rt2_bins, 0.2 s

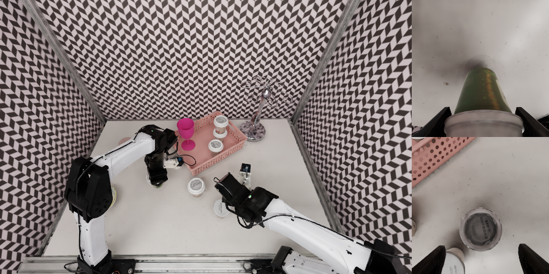R 236 -179 122, 58 -11 -81, -18 -98 0, 84. L 322 168 82, -9 21 -97, -91 -41 0, 72. Camera -44 -55 793, 64 1 -77, 0 -100 -1

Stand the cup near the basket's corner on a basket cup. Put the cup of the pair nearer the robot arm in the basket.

0 133 128 119 129 127 128 27 128 128 121 128 128 128 68
